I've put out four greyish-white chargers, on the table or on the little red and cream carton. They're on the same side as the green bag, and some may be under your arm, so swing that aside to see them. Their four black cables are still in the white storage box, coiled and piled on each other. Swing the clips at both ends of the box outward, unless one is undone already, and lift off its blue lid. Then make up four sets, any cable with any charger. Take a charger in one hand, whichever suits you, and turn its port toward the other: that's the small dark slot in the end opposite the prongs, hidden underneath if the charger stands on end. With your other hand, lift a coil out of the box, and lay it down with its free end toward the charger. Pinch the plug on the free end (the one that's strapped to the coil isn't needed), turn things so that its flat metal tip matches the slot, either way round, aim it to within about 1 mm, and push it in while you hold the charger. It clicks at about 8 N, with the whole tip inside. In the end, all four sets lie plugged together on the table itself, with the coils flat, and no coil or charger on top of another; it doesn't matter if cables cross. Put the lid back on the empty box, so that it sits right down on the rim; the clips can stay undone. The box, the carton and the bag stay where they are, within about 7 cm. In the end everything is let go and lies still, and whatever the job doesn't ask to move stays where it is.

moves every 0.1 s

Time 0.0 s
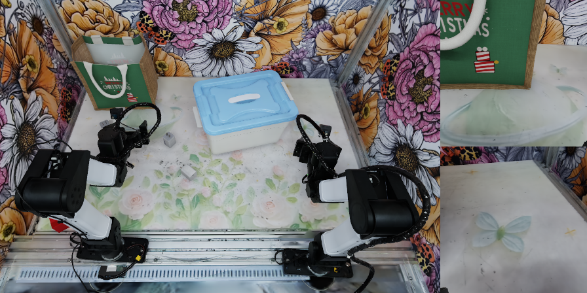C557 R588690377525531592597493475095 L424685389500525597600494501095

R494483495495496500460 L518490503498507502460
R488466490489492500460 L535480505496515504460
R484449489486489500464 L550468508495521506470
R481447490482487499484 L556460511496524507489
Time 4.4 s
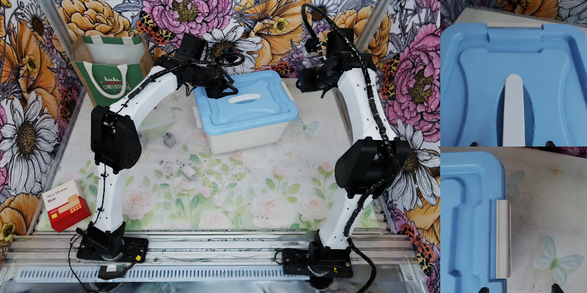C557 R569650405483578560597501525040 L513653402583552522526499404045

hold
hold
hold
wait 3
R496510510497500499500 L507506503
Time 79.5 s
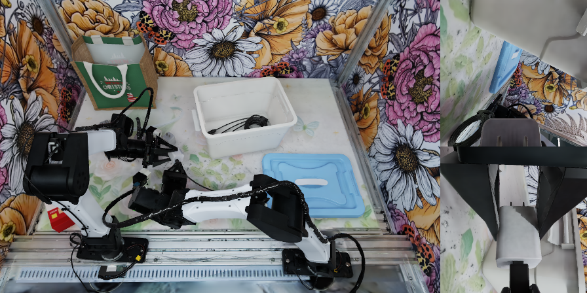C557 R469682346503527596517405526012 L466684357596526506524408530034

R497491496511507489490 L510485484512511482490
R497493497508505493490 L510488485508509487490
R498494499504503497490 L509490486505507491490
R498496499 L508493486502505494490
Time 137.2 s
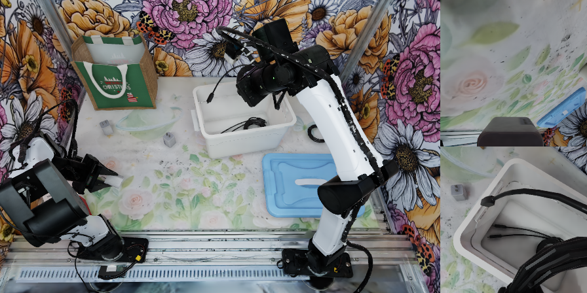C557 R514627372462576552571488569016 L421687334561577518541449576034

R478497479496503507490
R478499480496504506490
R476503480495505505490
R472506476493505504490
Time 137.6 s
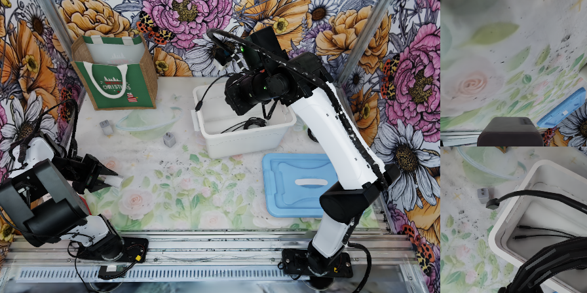C557 R505626363457576549572497569016 L421687334561577518541449576034

R468510472492504503490
R471514474491506502490
R473519476489507501490
R484519486491507499490
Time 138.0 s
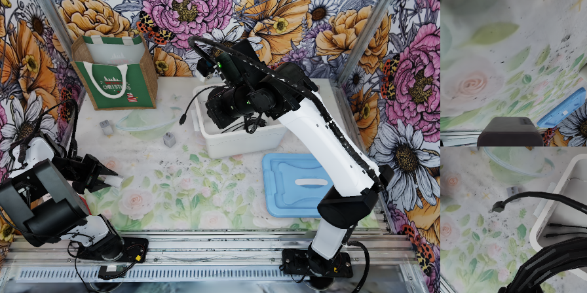C557 R495627352452576543572506569016 L421687334561577518541449576034

R482523486490506497490
R479528485490506496490
R472532480488506496490
R477527485491505496490
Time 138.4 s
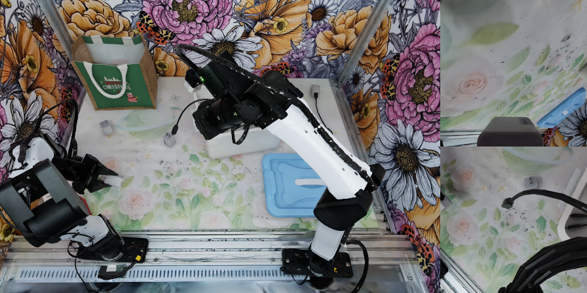C557 R488631345452579538573513567016 L421687334561577518541449576034

R478527486491505496490
R477527485490506497490
R472529481489506497490
R478526485492505496490
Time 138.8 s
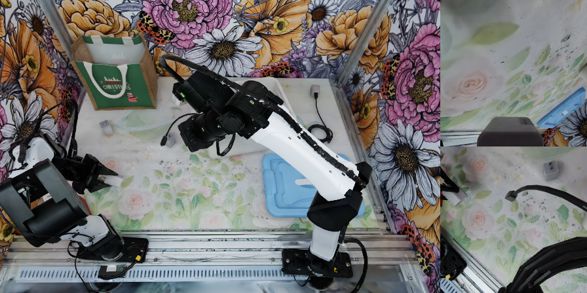C557 R480636338453582531575519564016 L421687334561577518541449576034

R477526485492505497490
R477526485491505497490
R473528482490505498490
R471538481489504495490
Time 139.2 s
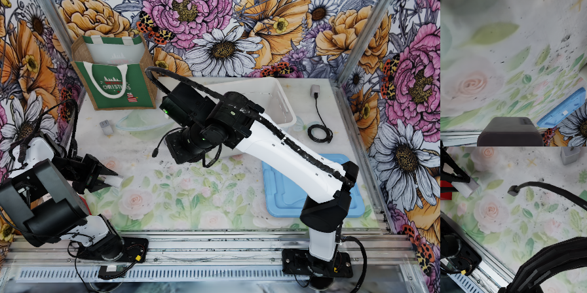C557 R474641331454585526577524560016 L421687334561577518541449576034

R473543482489504494490
R478541487491504494490
R485546492492503491490
R489553496493503487490
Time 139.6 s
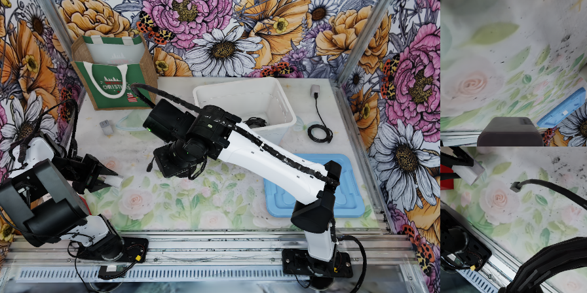C557 R468650326458588519579526556016 L421687334561577518541449576034

R492557498493502485490
R495562498493501483490
R500563498494500483490
R503562498494500483490
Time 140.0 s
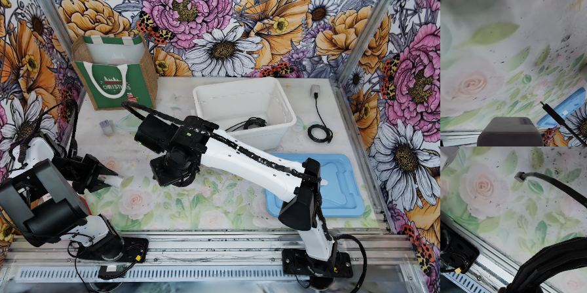C557 R467665325469594514582519553016 L421687334561577518541449576034

R503547499496500486490
R505546498496500487490
R509550497496500487490
R514557496495500486490
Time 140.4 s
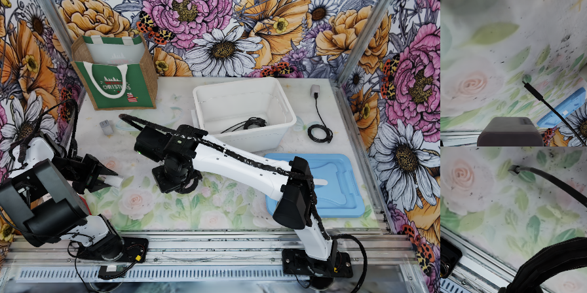C557 R468676325478597511584513553016 L421687334561577518541449576034

R518558496495500486490
R519556496496500488490
R521554496497500489490
R515538497498499492490
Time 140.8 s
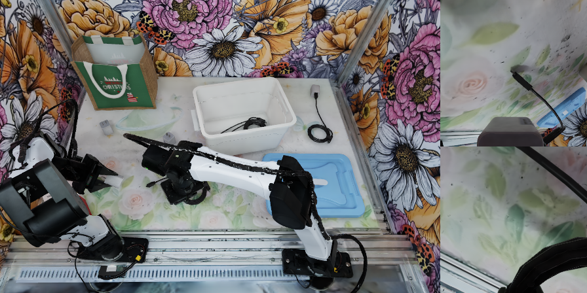C557 R474693323489599506585507552016 L421687334561577518541449576034

R514531498498499493490
R513527500499499494490
R518531499498499493490
R520529498498499492490
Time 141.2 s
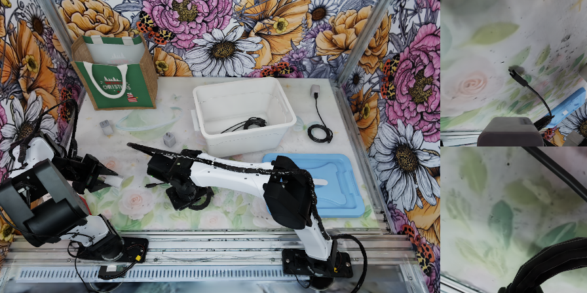C557 R477701322492600505585505552016 L421687334561577518541449576034

R517523500498499493490
R512515501499499495490
R511514501499499495490
R512515500499499495490
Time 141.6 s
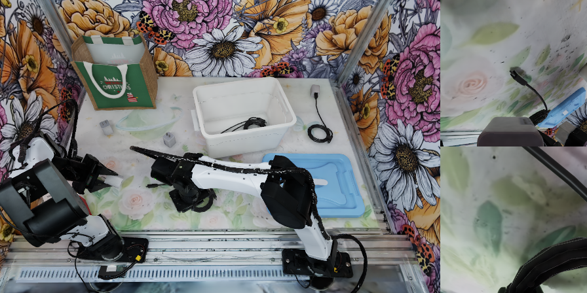C557 R478705322493600504585504552016 L421687334561577518541449576034

R512516499499499494490
R512516499499499494490
R511515500499499494490
R512517499499499494490
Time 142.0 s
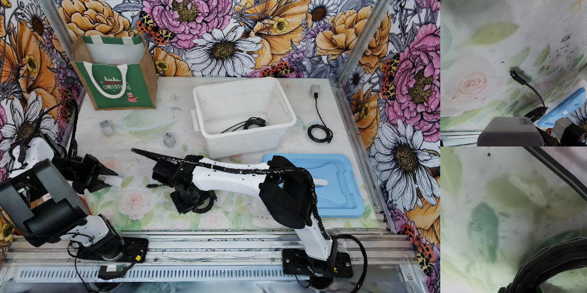C557 R479707322492600505585504552016 L421687334561577518541449576034

R513516499498499493490
R513514499498499493490
R512512499498499493490
R512512499498499493490
R512512499498499493490
R512512499498499493490
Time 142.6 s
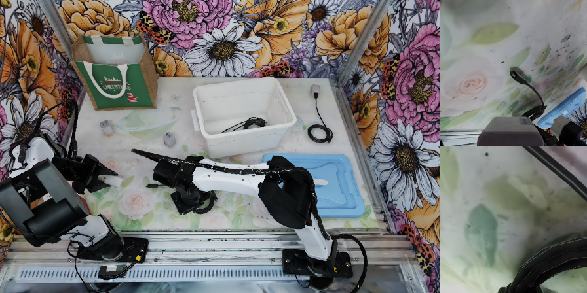C557 R479708322492600505585504552016 L421687334561577518541449576034

R512511499498499493490
R511511498498499494490
R508507498499499495490
R505503499
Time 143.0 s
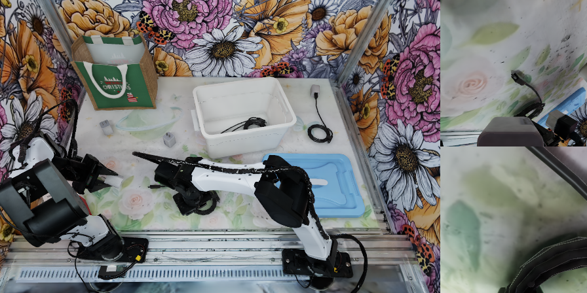C557 R482711321497600503585501553016 L421687334561577518541449576034

R503501500
hold
hold
hold
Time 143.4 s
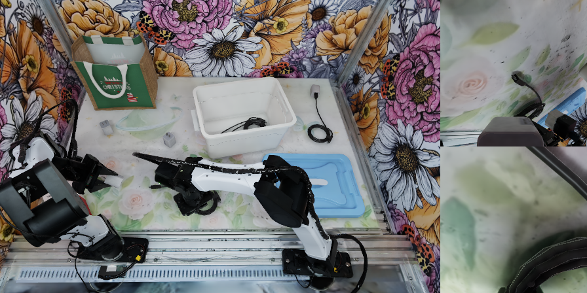C557 R482711321498600503585500553016 L421687334561577518541449576034

hold
R500500500501500500519
R499500500500500500519
R499500500500500500516
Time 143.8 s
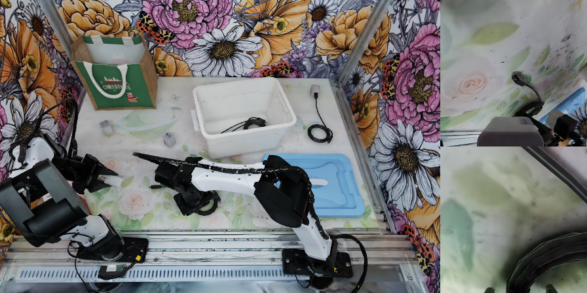C557 R482711322498600503585500553033 L421687334561577518541449576034

hold
hold
hold
R499491499
R499482500
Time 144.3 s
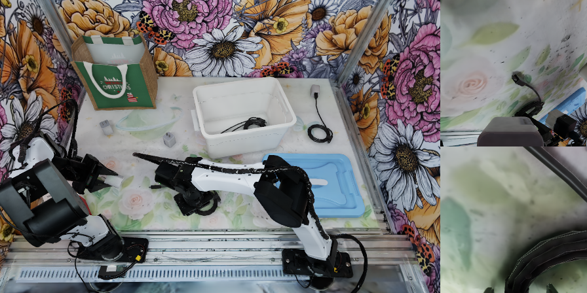C557 R483711321499600503585499553033 L421687334561577518541449576034

R497475501
R495470503
R492474505501494507500
R490479508502488510500
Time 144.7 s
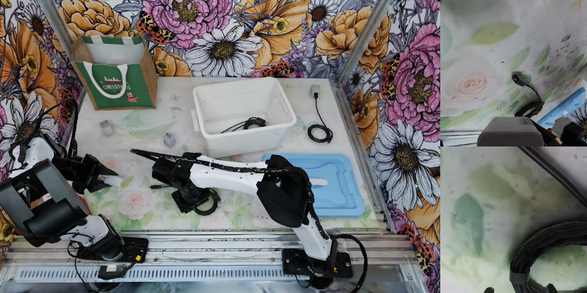C557 R482706322499600503583499555033 L421687334561577518541449576034

R486482511502482515500
R481480514502479519500
R476479515503477521500
R472479515503476523500
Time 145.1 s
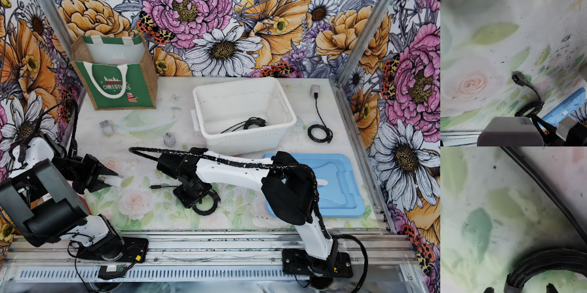C557 R479706326488599502572507569033 L421687334561577518541449576034

R471478514503475523500
R471476513503474524500
R471475514505474524500
R472475513507474524500
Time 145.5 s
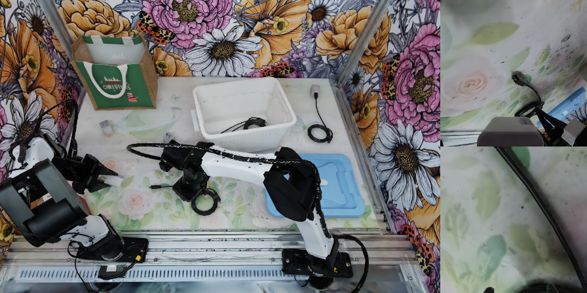C557 R474705331474596498554516583033 L421687334561577518541450576034

R472474512510475523500
R471473512512475524500
R470471513513475524500
R470470514514476525500
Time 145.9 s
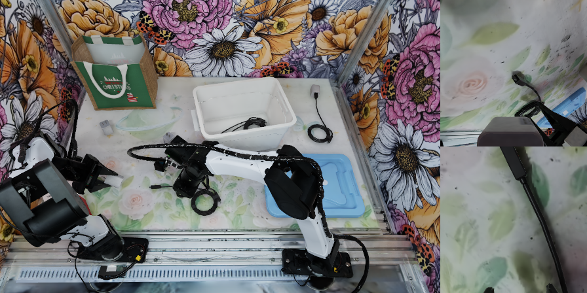C557 R470705334461592498532516594033 L421687334561577518541450576034

R471470514513477524500
R474471512512479523500
R476471510511481521500
R478475508510484519500
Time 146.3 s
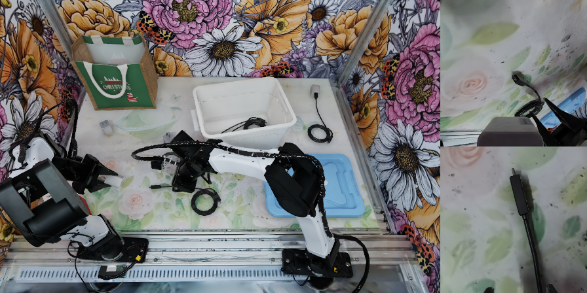C557 R465703338449586498513510599033 L421687334561577518541450576034

R480479506509485517500
R481481506508486516500
R483484506507487515500
R485487505505489514500
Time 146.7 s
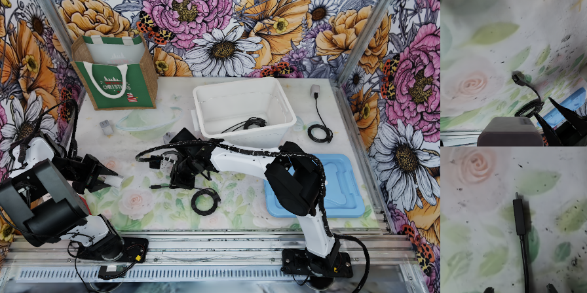C557 R462701339441581497501504600033 L421687334561577518541450576034

R488490502503492511500
R490492500502494508500
R491492499501496507500
R492493499500496506500
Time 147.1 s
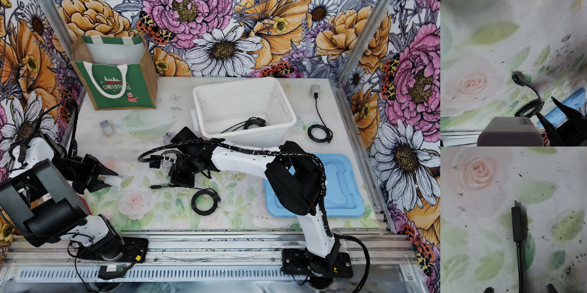C557 R461700340439579497498502600033 L421687334561577518541450576034

R493493499500497506500
R493494498499497506500
R494495499499498505500
R496496500500499503500
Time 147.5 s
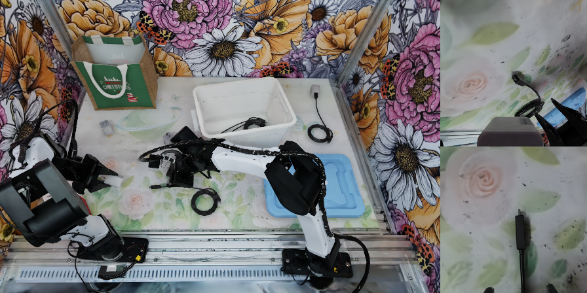C557 R459699340435576495495502600033 L421687334561577518541450576034

R498498500
hold
hold
hold
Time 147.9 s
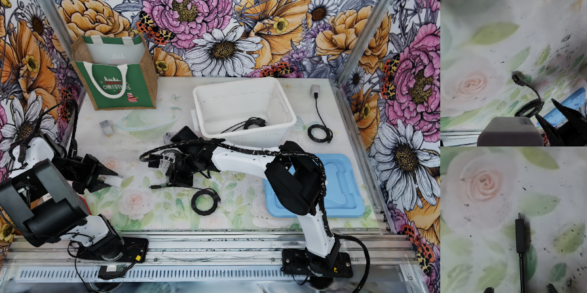C557 R459698340435575495495502600033 L421687334561577518541450576034

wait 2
R491495501499499508506
R482491502499498515506
R474496503499498522500
R469501504498498526500
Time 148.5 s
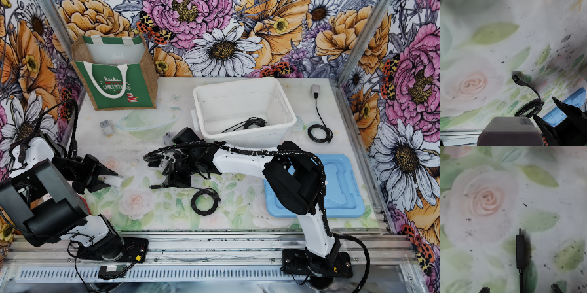C557 R455699340426567493493502600039 L421687334561577518541450576034

R474512504498498520500
R480514504499499514500
R485509504501500510500
R489504504501500508500
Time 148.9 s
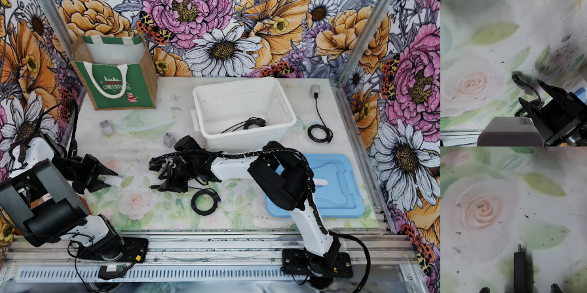C557 R451706340419558491491503600039 L421687334561577518541450576034

R491504503501500506500
R493507501500500504500
R495508501
R496509500
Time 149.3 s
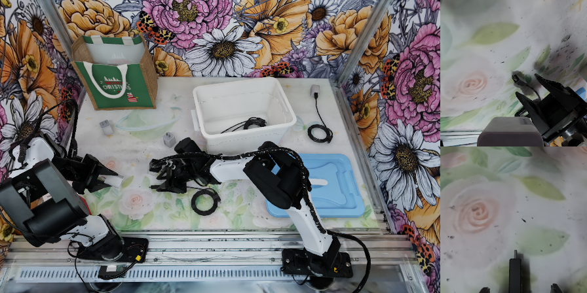C557 R449708340417555491491502600039 L421687334561577518541450576034

R496508500
R497509499
R497507499
R497505499
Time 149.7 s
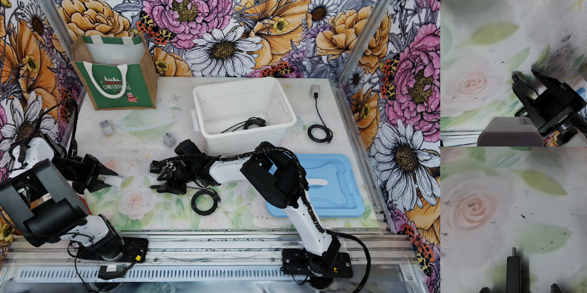C557 R449710341417555491491502600039 L421687334561577518541450576034

R497502499
R497501499
R498501499
R498501498
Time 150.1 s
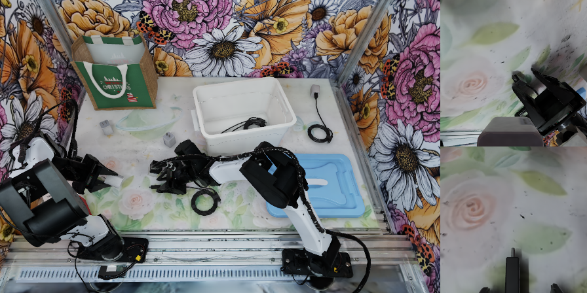C557 R449711341417554492491502600039 L421687334561577518541450576034

R498501499
hold
hold
hold
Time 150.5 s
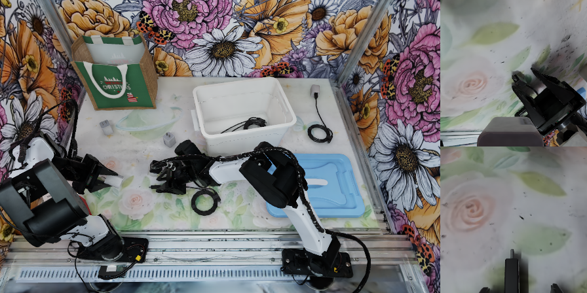C557 R449711341416554492492502600039 L421687334561577518541450576034

hold
R499501498
R498501497
R498501496
R497501495
R497501495501500499461
R498501497501500499461
